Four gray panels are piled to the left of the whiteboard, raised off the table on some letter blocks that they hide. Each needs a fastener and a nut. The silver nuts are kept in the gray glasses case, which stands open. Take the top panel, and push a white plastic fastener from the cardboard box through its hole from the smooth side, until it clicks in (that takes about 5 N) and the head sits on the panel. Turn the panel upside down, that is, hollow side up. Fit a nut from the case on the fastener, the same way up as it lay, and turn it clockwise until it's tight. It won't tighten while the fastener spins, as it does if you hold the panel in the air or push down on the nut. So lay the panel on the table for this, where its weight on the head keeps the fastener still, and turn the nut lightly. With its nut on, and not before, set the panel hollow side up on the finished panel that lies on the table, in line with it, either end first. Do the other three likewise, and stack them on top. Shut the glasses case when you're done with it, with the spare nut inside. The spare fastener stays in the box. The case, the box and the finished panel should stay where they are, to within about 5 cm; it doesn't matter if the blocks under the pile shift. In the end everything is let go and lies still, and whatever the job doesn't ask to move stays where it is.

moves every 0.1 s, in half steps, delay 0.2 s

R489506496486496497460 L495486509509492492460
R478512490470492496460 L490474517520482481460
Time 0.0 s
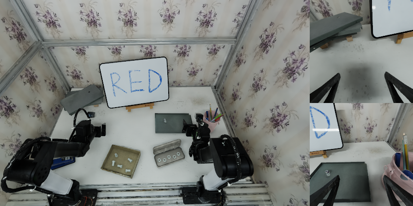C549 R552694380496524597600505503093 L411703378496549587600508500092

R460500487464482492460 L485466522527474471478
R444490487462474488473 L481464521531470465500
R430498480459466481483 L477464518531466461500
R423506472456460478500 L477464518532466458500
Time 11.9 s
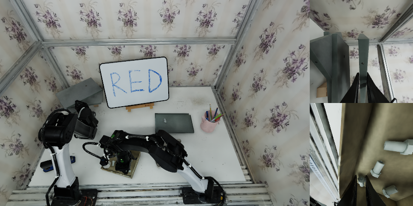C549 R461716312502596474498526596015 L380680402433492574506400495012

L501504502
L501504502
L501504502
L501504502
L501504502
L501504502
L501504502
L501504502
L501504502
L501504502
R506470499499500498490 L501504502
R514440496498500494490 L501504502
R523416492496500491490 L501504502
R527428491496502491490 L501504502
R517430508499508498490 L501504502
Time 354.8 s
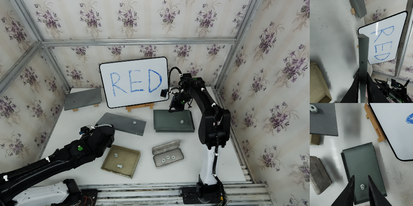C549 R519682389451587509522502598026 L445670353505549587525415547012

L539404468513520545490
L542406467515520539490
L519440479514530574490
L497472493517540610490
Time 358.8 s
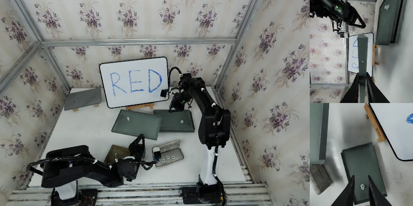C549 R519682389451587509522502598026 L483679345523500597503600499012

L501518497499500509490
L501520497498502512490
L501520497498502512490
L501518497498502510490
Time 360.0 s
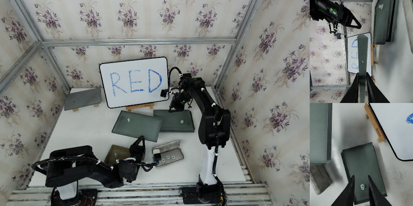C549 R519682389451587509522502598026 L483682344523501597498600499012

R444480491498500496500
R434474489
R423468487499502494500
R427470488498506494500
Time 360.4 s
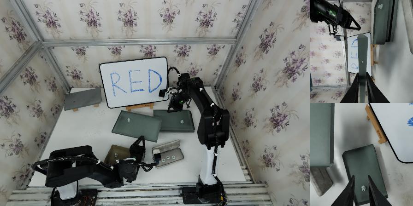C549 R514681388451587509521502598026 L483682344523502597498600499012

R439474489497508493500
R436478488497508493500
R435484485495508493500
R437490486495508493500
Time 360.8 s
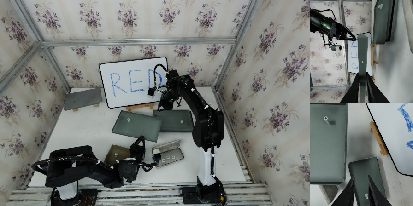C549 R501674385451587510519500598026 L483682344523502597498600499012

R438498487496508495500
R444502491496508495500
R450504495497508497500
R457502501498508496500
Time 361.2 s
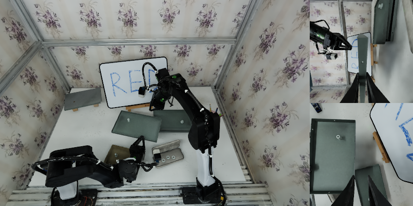C549 R491670382451587511519499598026 L483682344523502597498600499012

R469506504498508496500
R476516506498508496500
R482524503497506497500
R482528503497506497500
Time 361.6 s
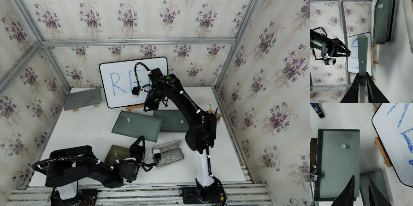C549 R484667379451586511520499598026 L483682344523502597498600499012

R481532502497504497500
R481528502
R481524502
R481522502
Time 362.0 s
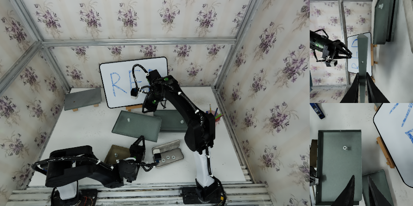C549 R482670378451587510522501598026 L483682344523501597498600499012

R486516504
R491510508
R494502511
R496502511
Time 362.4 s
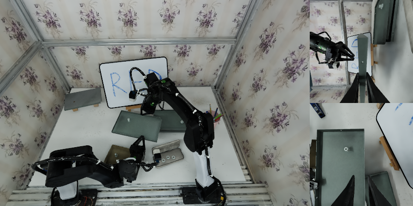C549 R480673376452587508521503598026 L483682344523501597498600499012

R498502510
R497502508
R496502506
R497502503
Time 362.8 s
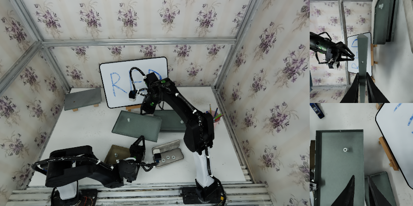C549 R480673377451587509522502598026 L483682344523501597498600499012

hold
hold
hold
hold
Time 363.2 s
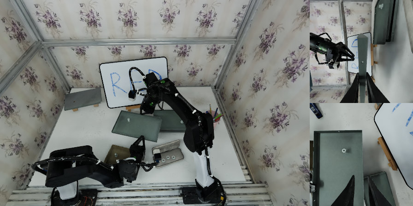C549 R479673377452587511523500597026 L483682344523501597498600499012

hold
R488512512502498506500
R478522520507496510500
R476524521507494512500
R482526514504494509500
R485520511501496508500
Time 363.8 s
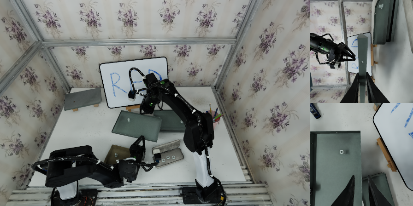C549 R479674379451586512523499597026 L483682344523501597498600499012

R489522505501496506500
R493518503500496504500
R496518500
R495514498497496503500
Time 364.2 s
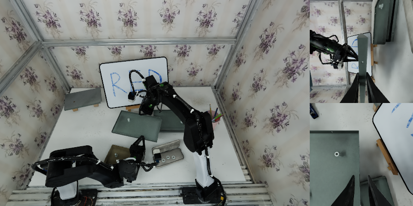C549 R477678380450585513523498597026 L483682344523501597498600499012

R498516494
R499516494496496502500
R499516494496496502500
R498510496
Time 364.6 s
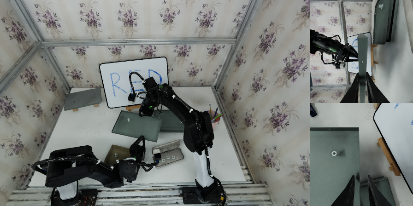C549 R477680380450585513523498597026 L483682344523501597498600499012

R497504497
R497502497
R497502497
R498502496
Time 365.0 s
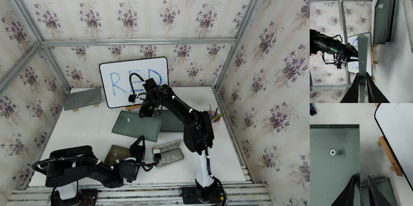C549 R477682380450586512522499597026 L483682344523501597498600499012

R498502496
R498502496
hold
R500502496
R500502496
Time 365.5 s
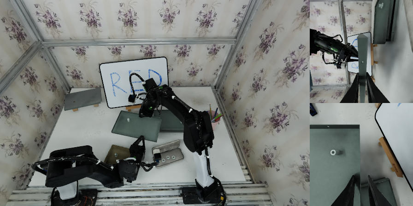C549 R477682380449585512522499598026 L483682345522502597498600499012

R501502497
hold
hold
R502502499497500499474
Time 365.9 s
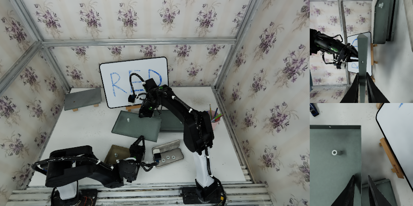C549 R477682379448585511520500598026 L483682345522502598498600499012

R502502499499500498474
R500502500499500498492
hold
hold
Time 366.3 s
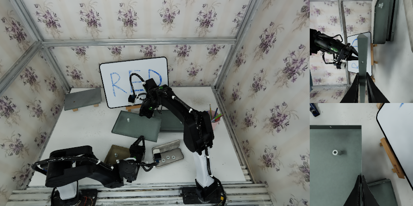C549 R477682379448585510520500598002 L483682344522502598498600499012

hold
hold
hold
hold
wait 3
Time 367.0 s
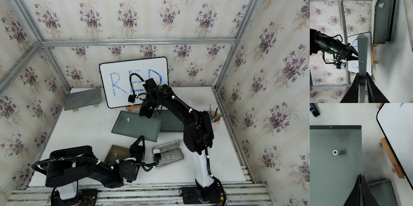C549 R477682379448585510520501598002 L483682344522501598498600499012

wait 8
L500500500500502500523
L500500500500502500523
L500502500500500500518
R496488500502500506499 L497510499
R494486502502500506499 L497510499
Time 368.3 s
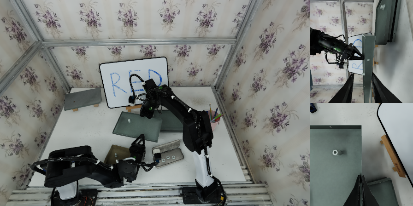C549 R478684379451586510521501598002 L483681344523500597499600500034

R494486502502500506499 L496510502
R494488501502500506499 L487512484498496505500
R494488501502500506499 L480512467498494505500
R494488501502500506499 L477528457494494516500
R496488502 L474542455491496524500
R472500516502494504499 L472556464484498524493
R450512526497486503499 L468572472477500527493
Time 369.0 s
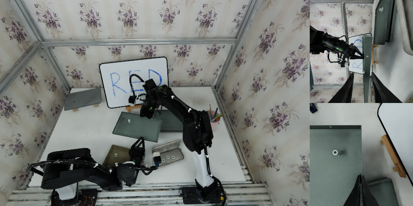C549 R478684379450586510521501598002 L483680340524501597499600499034

R429522537495480504499 L466580476472500527500
R443526520492482501499 L471572482478500525500
R446538497489480500499 L470572485475500517500
R444540487489480500499 L470572485472500512500
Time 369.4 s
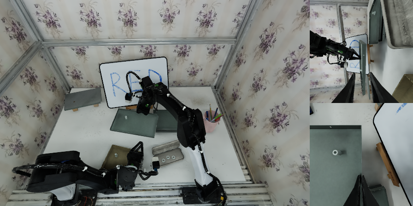C549 R471685387449585511516497599002 L482683335525509596496600492028

R428542494491478504499 L468568481467500505500
R442534492491484504499 L471558484474500505500
R455548491491484504499 L474556485473500503500
R465558493491484504499 L475554487470498502500
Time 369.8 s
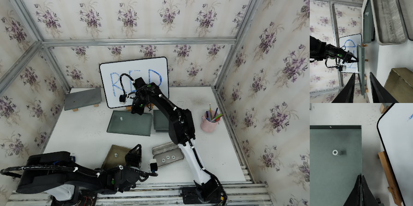C549 R463691389449586507509497600002 L480687333526518595498598482028

R459564505496482506499 L474550485467498499500
R467576499493484503499 L474546485460496493500
R479582487491486499499 L474548485455496491500
R488554481490490502499 L472550486449494492500
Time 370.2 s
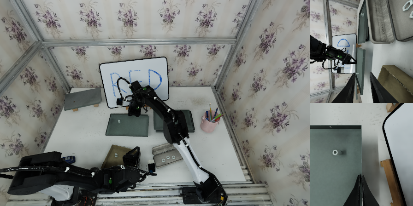C549 R457701392448586503502497600002 L478691331529529591505595469028

R488526481493494505499 L468552487445492493500
R487510484493496505499 L468550486444490496500
R487500486493496505499 L467550484442490497500
R486490487496496506499 L467548484441490499500
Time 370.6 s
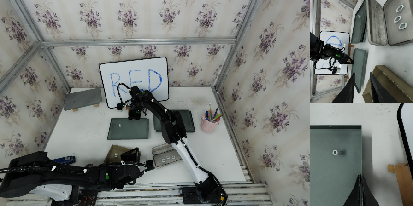C549 R457711391450587500498499600002 L478692330532543584517585450028

R486490487496496506499 L467544484439490500500
R488492488496496506499 L468538486438492498500
R492492491495498504499 L469534483438492498500
R496494495 L468532481438492498500
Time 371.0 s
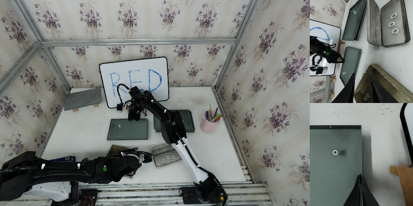C549 R456711391450586499498500600002 L477693330534558574526570433028

R499496498 L470528480438494498500
R504502498 L469526478436494497500
R507508495 L467522479436494497500
R506508498 L468520477435494495500
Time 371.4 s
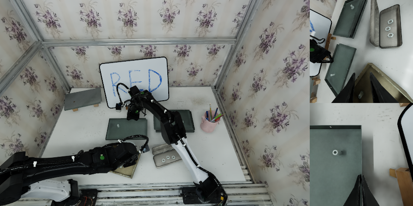C549 R454709390447585498496500600002 L475692332537573557536546419028

R506508498 L467518475435496495500
R504508498 L469520478445496498500
R504506500 L472524480453496503500
R504506500 L476530480461498506500
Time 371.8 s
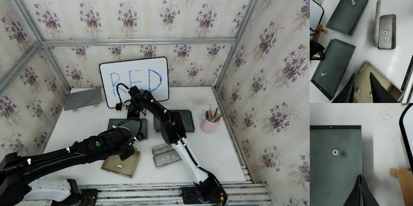C549 R455709390447585497496501600002 L473689334542580543543525413028

R503506501 L475534482465496509500
R502506499 L475532487469496509500
R502506499 L476528489471494508500
R502506499 L476526491473494507500
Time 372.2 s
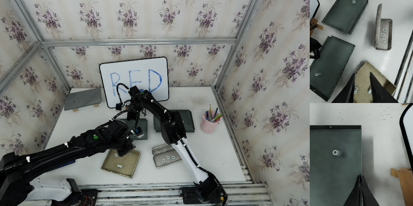C549 R455709389447585497496501600002 L472687336546582533546510412028

R503506501 L477528488473496509500
R502506499 L480532485476498510500
R502506499 L482534479479498511500
R502504499 L482534477481500511500
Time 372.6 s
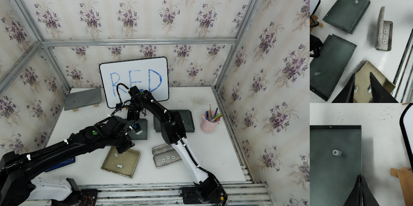C549 R455709389447585497497501600002 L471686338547583531548505413028

L482534477481498512500
L482534479481498512500
L483530481483498512500
L487520486488500507500
